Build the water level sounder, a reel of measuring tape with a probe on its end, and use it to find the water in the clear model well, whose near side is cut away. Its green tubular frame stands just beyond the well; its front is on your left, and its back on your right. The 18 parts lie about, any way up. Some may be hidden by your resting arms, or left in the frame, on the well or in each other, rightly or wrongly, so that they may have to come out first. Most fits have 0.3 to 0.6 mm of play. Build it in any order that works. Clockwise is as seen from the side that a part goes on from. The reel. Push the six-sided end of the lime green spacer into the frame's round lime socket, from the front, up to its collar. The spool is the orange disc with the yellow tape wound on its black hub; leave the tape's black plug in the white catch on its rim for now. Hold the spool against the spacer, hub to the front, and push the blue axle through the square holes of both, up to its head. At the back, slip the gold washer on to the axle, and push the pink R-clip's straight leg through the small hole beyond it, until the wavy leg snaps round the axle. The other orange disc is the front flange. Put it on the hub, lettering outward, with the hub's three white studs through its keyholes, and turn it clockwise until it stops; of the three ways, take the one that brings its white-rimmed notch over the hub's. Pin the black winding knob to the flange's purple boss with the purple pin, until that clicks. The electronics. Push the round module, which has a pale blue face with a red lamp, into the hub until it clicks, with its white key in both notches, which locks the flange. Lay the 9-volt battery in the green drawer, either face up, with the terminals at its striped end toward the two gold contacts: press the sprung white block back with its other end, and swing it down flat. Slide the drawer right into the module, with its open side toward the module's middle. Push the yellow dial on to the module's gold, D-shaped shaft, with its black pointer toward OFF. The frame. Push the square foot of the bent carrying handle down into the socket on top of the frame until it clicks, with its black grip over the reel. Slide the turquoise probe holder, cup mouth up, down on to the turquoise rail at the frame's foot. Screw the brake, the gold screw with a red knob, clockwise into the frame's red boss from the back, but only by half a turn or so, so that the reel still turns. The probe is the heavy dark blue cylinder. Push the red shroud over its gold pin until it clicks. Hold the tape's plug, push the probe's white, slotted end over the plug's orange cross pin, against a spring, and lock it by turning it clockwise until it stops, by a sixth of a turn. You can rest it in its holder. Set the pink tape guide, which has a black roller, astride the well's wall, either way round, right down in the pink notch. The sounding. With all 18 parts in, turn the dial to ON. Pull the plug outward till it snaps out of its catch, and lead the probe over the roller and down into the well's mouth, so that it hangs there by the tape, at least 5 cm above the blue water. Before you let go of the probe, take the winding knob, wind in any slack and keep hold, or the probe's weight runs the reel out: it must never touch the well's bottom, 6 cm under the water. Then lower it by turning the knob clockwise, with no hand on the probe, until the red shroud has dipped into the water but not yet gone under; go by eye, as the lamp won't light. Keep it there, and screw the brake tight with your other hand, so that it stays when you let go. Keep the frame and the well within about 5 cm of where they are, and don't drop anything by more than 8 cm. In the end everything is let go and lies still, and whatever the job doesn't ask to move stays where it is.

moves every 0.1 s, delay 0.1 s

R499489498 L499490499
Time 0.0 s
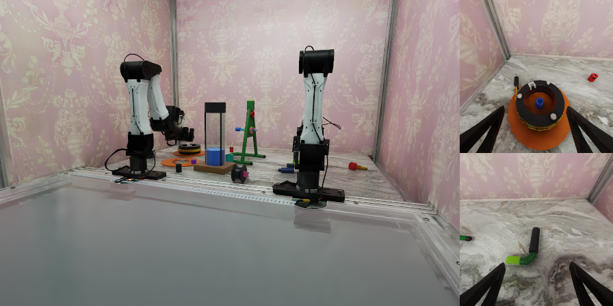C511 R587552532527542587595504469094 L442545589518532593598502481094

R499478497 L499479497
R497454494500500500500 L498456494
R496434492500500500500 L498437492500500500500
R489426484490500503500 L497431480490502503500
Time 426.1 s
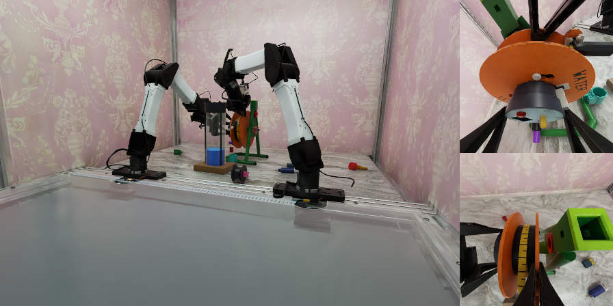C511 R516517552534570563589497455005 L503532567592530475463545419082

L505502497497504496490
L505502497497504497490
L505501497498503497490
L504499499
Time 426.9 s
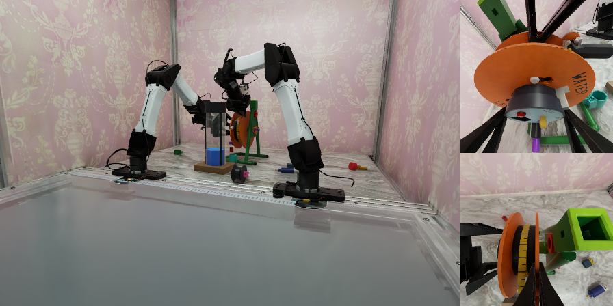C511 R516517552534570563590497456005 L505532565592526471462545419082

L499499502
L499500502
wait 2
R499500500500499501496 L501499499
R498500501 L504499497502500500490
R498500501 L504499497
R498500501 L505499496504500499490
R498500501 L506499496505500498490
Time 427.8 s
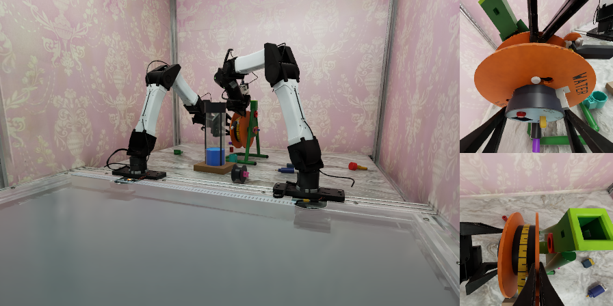C511 R516517552534570563590497456005 L505532565592526471462544418082

R498500501 L506499496506500498490
R498500501 L505499497507499498490
R498500501 L504499497506499499490
R498500501 L503499498506499499490
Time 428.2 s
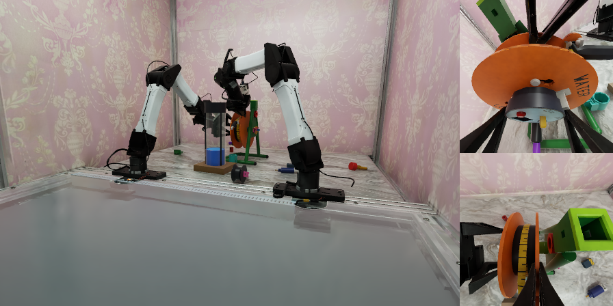C511 R516517552534570563590496456005 L506533565593524470462545419082

R498500501 L503499498506499500490
R498500501 L503499498506499500490
R498500501 L503499498506499500490
R498500501 L503499498506499500490
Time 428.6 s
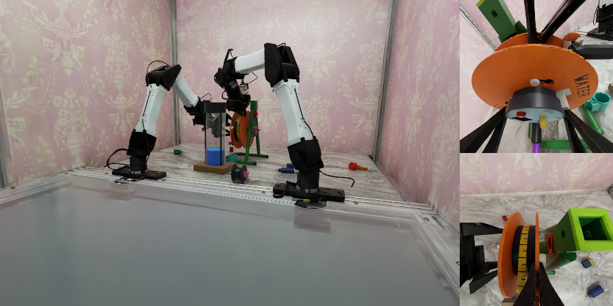C511 R516517552534570563590496456005 L506533565593524471463546419082

R498500501 L503499498504499501490
L502499499503499501490
L503499499
L503499499
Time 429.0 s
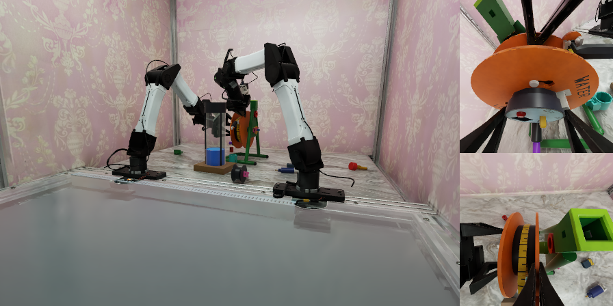C511 R516517552534570563590496456005 L506532565593525472464547420082

L503499499
L503499499
L503499499
L502499499
L503499499
L503499499
R497499501502500502496 L506499496
R495499502502500503496 L508499494502501499490
R495499502502500503496 L509499494
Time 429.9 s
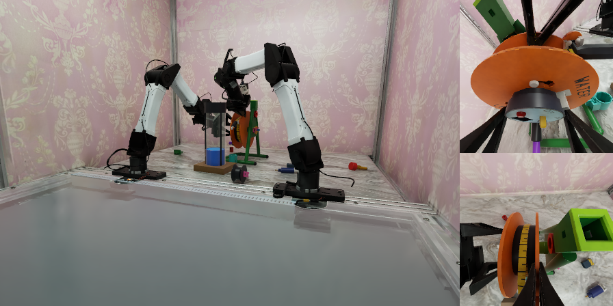C511 R516517552534570563590496456005 L506532565593526473464547419082

R493498502503499504496 L510498492501503498490
R490498503503499505496 L511497490500504498490
R488498504503498505496 L510497489499505498490
R486497504504498506496 L510496488499506498490
